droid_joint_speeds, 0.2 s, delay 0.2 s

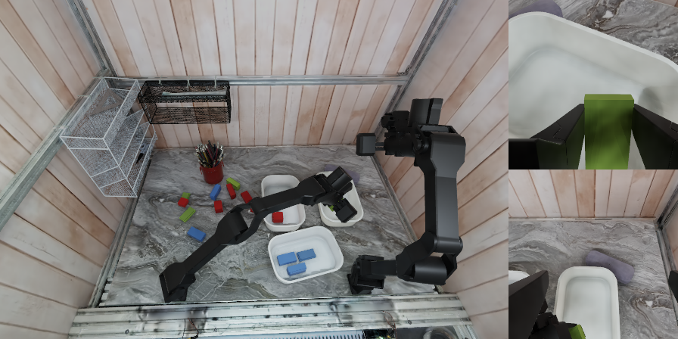R joints -9 73 102 -72 -7 -6, 302 -333 378, 74 0 -67, 0 -100 0, 86. L joints -65 143 131 -35 -2 0, 275 -281 112, 32 -61 -72, -90 -44 -3, 26. Camera -199 56 875, 64 -2 -77, -3 -100 0

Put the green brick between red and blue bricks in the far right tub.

[0.00, 0.00, 0.00, 0.00, 0.00, 0.00, 0.00, 0.00, -0.02, -0.21, 0.21, 0.00, 0.00, 0.52]
